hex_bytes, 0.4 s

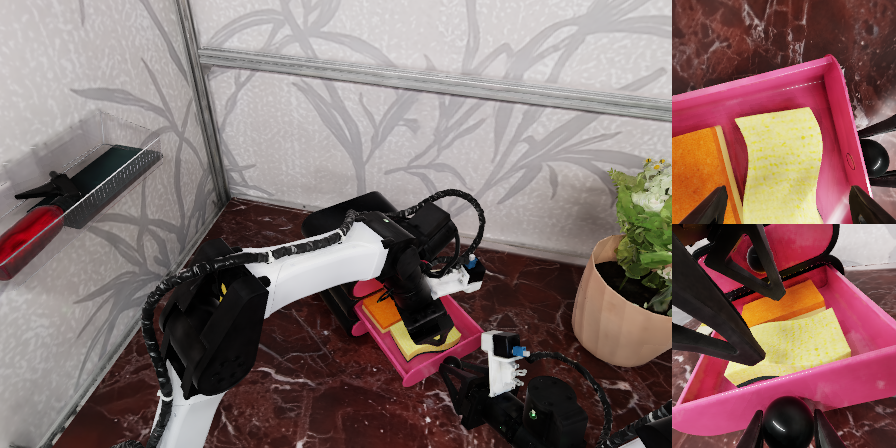R 195 671 392, -51 26 82, 85 33 42, 31. L 158 625 457, 41 91 11, 27 0 -96, 75. Camera 760, 0 66 75, 100 0 0

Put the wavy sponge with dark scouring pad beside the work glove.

800800800800800800FFF7A87FF8C37E280680E328
